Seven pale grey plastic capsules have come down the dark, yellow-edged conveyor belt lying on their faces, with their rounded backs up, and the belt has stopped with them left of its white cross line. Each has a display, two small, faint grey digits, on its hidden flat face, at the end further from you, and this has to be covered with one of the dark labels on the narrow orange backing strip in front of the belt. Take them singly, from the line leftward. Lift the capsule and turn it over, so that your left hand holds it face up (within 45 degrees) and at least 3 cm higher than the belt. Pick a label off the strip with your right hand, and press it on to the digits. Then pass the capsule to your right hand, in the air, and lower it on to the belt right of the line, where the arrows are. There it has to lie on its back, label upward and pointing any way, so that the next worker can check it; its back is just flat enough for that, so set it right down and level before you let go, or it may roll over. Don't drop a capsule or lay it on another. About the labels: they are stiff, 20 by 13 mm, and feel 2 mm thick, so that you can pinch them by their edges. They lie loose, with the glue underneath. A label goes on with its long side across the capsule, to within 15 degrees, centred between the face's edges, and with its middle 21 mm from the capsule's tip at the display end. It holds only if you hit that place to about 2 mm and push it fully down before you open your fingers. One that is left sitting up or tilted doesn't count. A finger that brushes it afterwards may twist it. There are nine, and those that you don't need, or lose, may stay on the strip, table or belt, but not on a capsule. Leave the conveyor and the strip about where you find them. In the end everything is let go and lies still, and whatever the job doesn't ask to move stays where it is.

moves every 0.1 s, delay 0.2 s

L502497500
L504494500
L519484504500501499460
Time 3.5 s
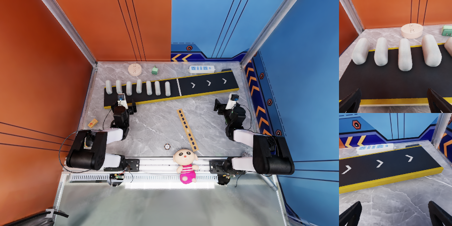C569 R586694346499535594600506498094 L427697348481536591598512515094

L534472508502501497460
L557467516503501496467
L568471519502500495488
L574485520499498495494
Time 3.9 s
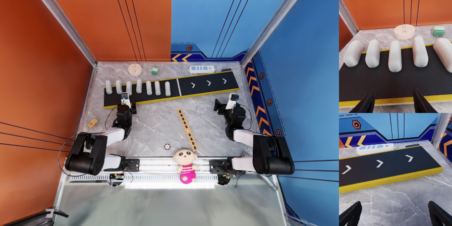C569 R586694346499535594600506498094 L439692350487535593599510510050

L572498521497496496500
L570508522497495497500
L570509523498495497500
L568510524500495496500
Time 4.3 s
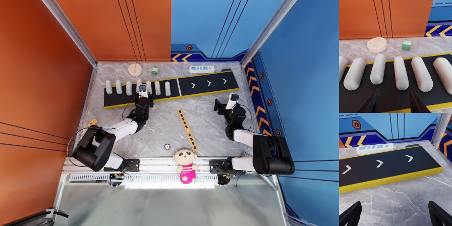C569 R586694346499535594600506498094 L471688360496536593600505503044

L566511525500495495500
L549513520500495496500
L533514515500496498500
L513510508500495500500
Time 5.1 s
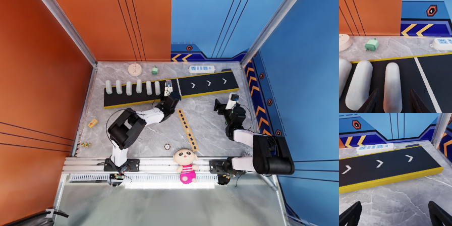C569 R586694346499535594600506498094 L497694368497537593600499503044

L498499503501497501500
L498499503
L498500502
L499501501
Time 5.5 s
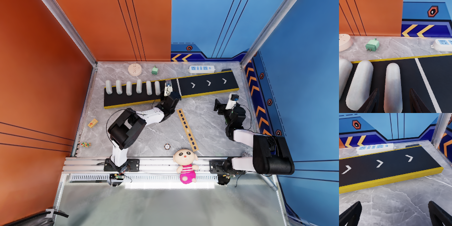C569 R586694346499535594600506498094 L497693369496536593600499505044

L499502500
hold
hold
hold
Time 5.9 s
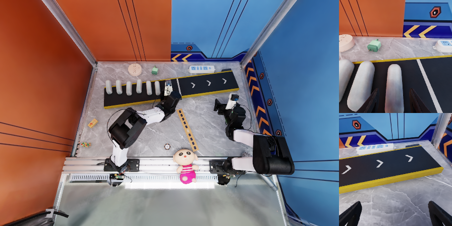C569 R586694346499535594600506498094 L496694369494536593600500506044

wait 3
L500504502
L500507504
L500516509
L501520513
L501523516
L500522518502501498500
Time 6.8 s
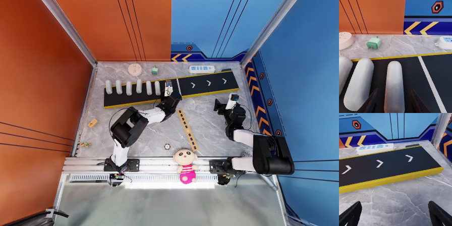C569 R586694346499535594600506498094 L497699370493537593600501507044

L502514516502502497500
L504507513503503497500
L505499509503503497500
L505496507503503498500
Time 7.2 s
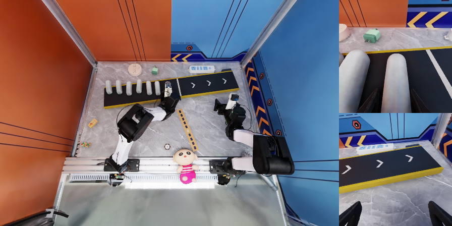C569 R586694346499535594600506498094 L495708374492538592600501508044

L504496505502503499500
L503496504501503499500
L502498503
L502498503
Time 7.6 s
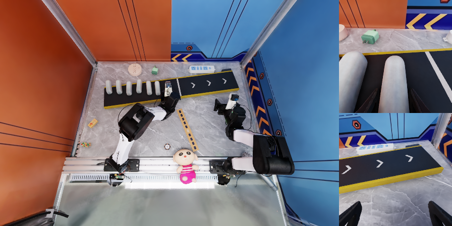C569 R586694346499535594600506498094 L496707375493537593600500508044

L502498502501502499471
L502498501501501500471
R497495497 L501495500501501500481
R494491493 L501492500501500500481
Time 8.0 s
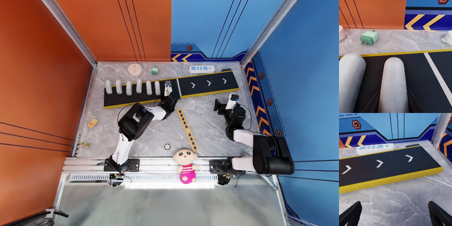C569 R586694346499535594600506498094 L496707375495537593600500506034

R478486477499500500500 L500478500501500499481
R464482462499499500500 L500464500
R451490445488497498500 L499451497
R449501436477498496500 L497439494501500497490
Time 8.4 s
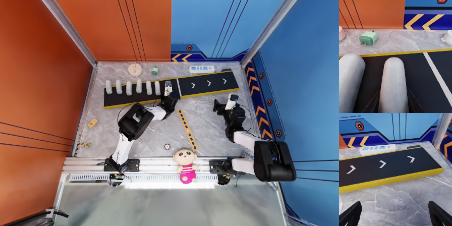C569 R579689341496534594600506502094 L496707375495538593600501505034

R451517430458496491500 L494433488498502488490
R454529426444494486500 L491436482495503481490
R460540421433493481460 L486447473485504468490
R460549410427490478460 L482461464476506459490
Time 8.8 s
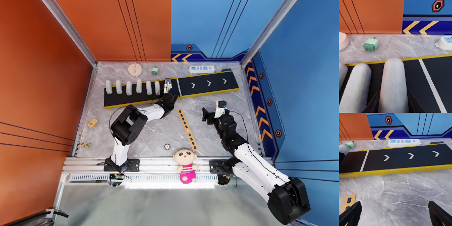C569 R557682324485552584599505515094 L496691373500540592600495502034

R462557405427488478460 L482475457467505452490
R468559405431489479469 L484482451460505448490
R482556420446493484477 L489488445454503445490
R488548437460496489493 L491491440450502444490
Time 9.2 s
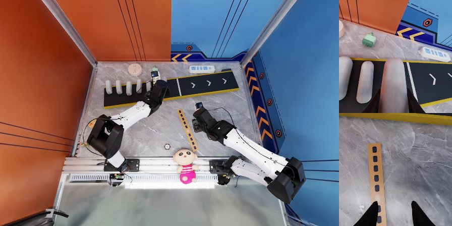C569 R538695304490594532595499531032 L488679366523554581589455505034

R496529460477499494500 L492493436446500444490
R497514477487501498500 L494492433443499443490
R499504488494501500500 L497492436441499444490
R501502491496501499500 L500491440439499444490
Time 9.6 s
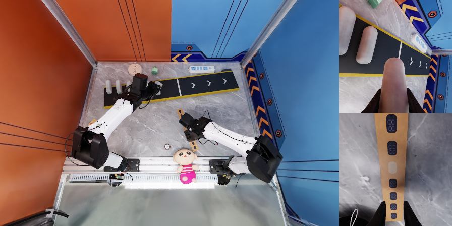C569 R535707290499600502594501535025 L482677353553565555554424537034

R502502492497500498500 L506488451437500445490
R503502493497500498500 L511488460436501445490
R503502493497500498500 L513490469439503450490
R504502493497500498500 L513485475445505454490
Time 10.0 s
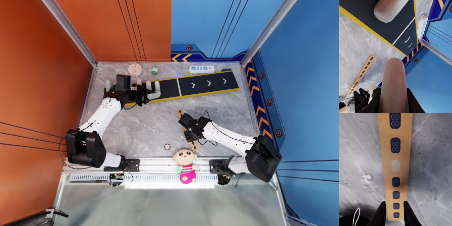C569 R535707290498600501594501534025 L480677342584548524509445583034

R503502494497500498500 L511481479459505465490
R503502494497500498500 L509480483472505473490
R504502495 L506482485482505482490
R503500497 L504486487488504488490
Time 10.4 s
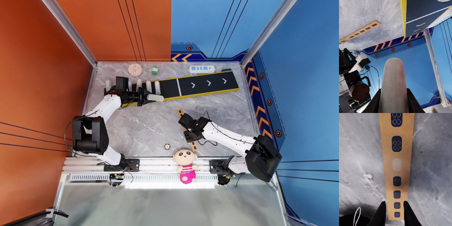C569 R535707289499600500594501534025 L482675339595528511497475597034

R502500499 L502490488491503492490
L502492489493503494490
L501493489493503494490
L501494489493503495490
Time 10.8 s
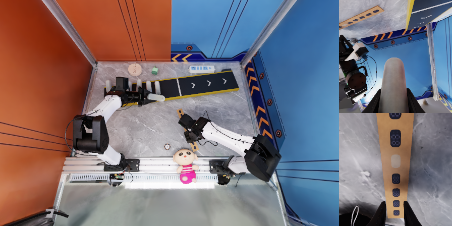C569 R535708288500600498594501534025 L483673339597523509496479598034

L501495490494502496490
L501497491495502497490
L501498494497501498490
L500497497
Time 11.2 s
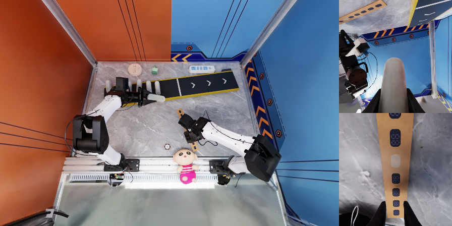C569 R535708288500600498594501534025 L483672337598519505498485599034

L500497499
L500497500
L500497500
L500498500
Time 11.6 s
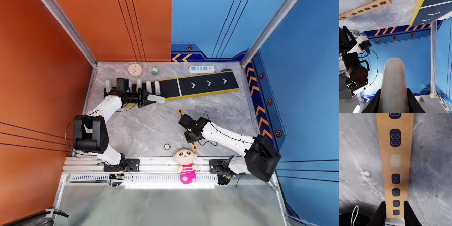C569 R535708288500600498594501534025 L483672336598518505498486599034

L500497500
L500498500
hold
hold
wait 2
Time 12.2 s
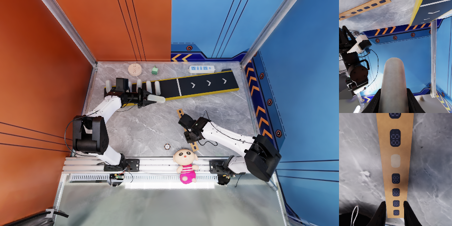C569 R535708288500600498594501534025 L483671336598518505498485599034

R500502500
R500505501
R500512501
R500518501
R500517501
R498513502
R497508504
R497507503
